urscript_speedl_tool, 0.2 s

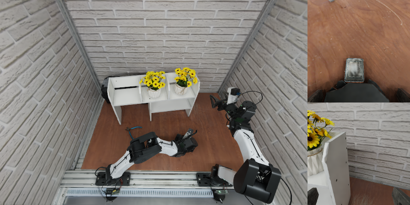R 390 547 520, -30 1 95, 95 2 30, 94. L 239 872 382, 40 63 67, 85 2 -53, 94. Camera 885, 0 76 64, 100 0 0

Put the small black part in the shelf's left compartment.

speedl(in_tool([0.000, 0.000, 0.000, 0.00, 0.00, 0.00]), a=5) # right
rq_move(0) # right
speedl(in_tool([-0.001, -0.002, 0.000, 0.00, 0.00, 0.00]), a=5) # left
rq_move(0) # left
